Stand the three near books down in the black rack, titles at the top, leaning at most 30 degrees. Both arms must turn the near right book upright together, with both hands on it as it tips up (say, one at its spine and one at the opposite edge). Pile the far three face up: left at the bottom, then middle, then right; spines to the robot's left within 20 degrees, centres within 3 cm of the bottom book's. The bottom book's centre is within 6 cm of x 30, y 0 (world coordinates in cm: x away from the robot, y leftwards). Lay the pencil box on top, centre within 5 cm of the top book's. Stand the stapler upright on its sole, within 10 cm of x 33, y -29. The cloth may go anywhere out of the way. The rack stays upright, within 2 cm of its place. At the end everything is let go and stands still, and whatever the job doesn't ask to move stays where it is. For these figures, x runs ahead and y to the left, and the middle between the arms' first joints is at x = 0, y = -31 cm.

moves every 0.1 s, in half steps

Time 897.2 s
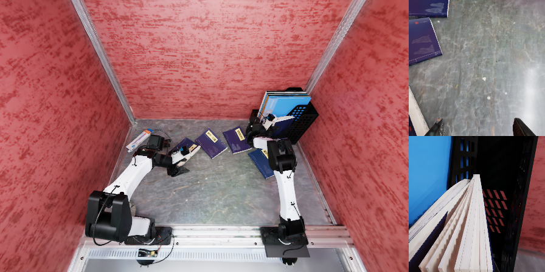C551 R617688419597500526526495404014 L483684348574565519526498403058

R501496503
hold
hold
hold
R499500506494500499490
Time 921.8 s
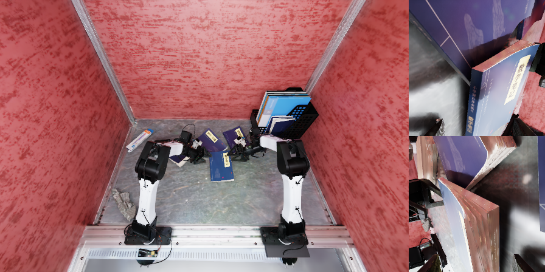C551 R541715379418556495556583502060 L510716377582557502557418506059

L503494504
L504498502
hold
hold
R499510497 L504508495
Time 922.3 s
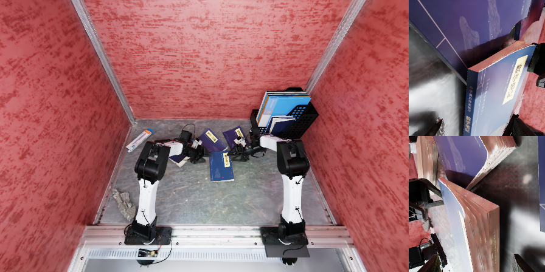C551 R541715379418556495556583502060 L510715378582557503557418505059

R497518492500498500500 L508516488501498498500
R497524492 L508522488
R496528489 L507522494
R494520488 L512514497
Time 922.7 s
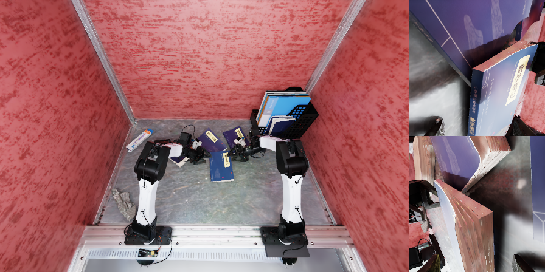C551 R541717380417556495556583503060 L510717377583556505556417504059

R491512487 L518512495
R484510486 L526510492
R480506486498498499500 L532508493496500500500
R476506486 L533506496
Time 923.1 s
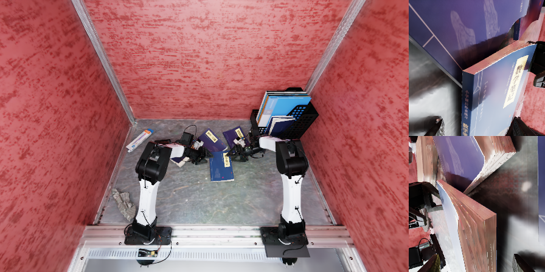C551 R540716380416555496555584504060 L513716377582556505556417504059

R472504484 L531504499
R474504485495500496500 L525504503
R477504487495502496500 L520504505
R477500489511502496500 L522500506513498500500
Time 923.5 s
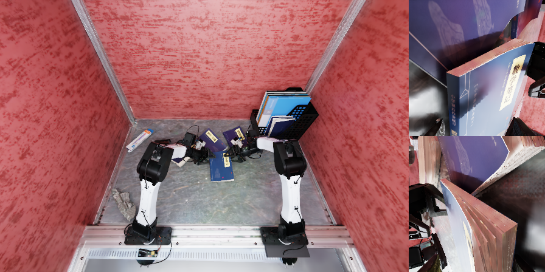C551 R536716379416553495553585504060 L516716376582556505556417503059

R472496489529504496500 L524498505529498500500
R475492488534502503494 L524494500534500494495
R477486493533502509494 L521484501534502485495
R482474500534500521488 L518472504537504473488
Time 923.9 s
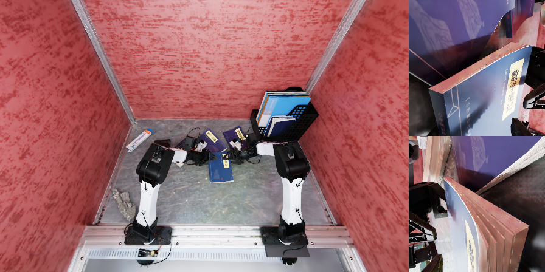C551 R534717376413550501550586515053 L518717375583554512555417492053

R484460501538496531491 L516460503540506466491
R488446497542492538487 L515446496546512460487
R494430495547490542492 L513430495550516455491
R496422494548486543487 L512424494552518456487
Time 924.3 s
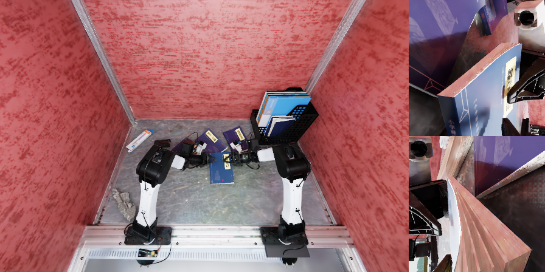C551 R533716373407536504535589528037 L519714373591539517542413476036

R499416497549486541491 L507428494551518458491
R499424502545486537465 L504444497541518464465
R499438502536486531470 L504464497532516469470
R498468508527496513480 L506480496524514478481
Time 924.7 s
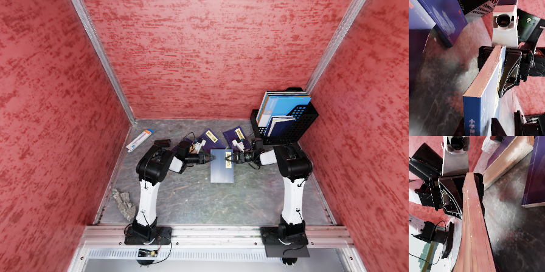C551 R533705371401513497510588546014 L519705373597519515524414455019

R498496513513506500486 L504500497510506489481
R499512515505512494488 L501512498500502496482
R499516515502514492488 L503518499
R499518515500514491488 L503522499
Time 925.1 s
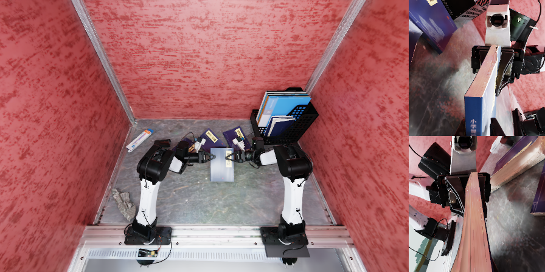C551 R533703371401510496506586551013 L519703373598515514520415450018

R498520514498514490490 L503524499494498499490
R499518515498514490490 L502522501495498502490
R500514518500514491490 L501516503
R500510520502512492490 L501512503
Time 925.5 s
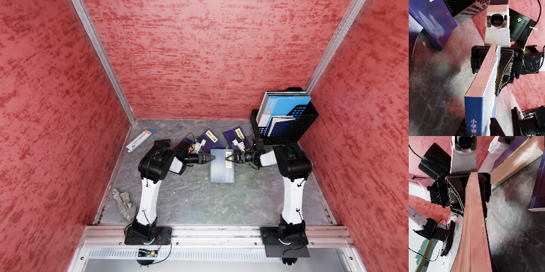C551 R533705370401510497507586550013 L519704372598514513518415451018

R500510520502512492490 L500512504
R501508521502512492490 L500510504
R501508521502512492490 L500510504
R501508521502512492490 L500510504
R500508520502512492490 L500510504
R501508521502512492490 L500510504
R501508521501512494490 L501508503
R502508519501510494490 L501508503
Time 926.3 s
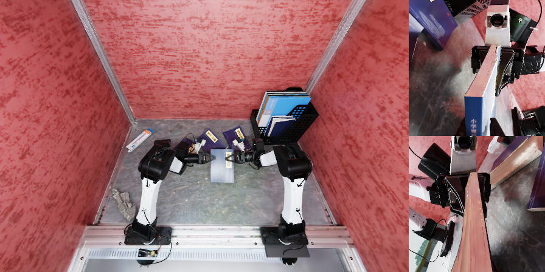C551 R533705370401511497508587550013 L519705372598514513519415451017

R500506518501510494490 L499508502
R500506518501510494490 L499508502
R500506518501510494490 L499508502
R500506518501510494490 L499508502
R500506518501510494490 L499508502
R500506518503510495490 L499508502
R500506518503510495490 L499508502
R500506518503510495490 L499508502
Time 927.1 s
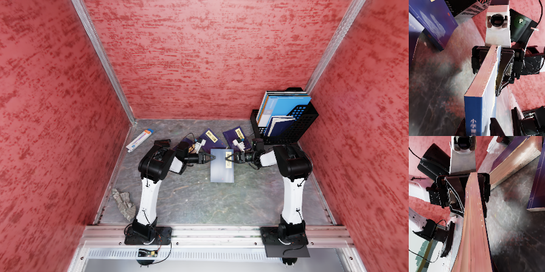C551 R533705371401511497508587549013 L519705373598514513519414452017

R500508518503510495490 L500508500
R501508516503510495490 L500508500
R501496516512510494490 L500496500506500501490
R501484516520512496490 L500484500515502501490
